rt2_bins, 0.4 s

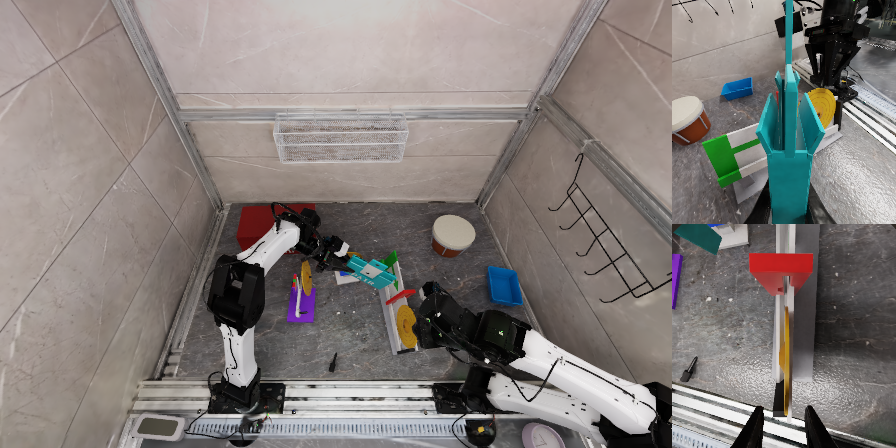R 136 -162 163, 39 24 -89, 15 -97 -20, 31. L 296 20 213, -34 -89 -30, -90 40 -17, 17. Camera -116 60 901, 64 0 -77, 0 -100 0

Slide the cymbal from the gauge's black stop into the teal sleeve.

0 132 131 120 128 128 126 172 128 128 128 128 128 128 255
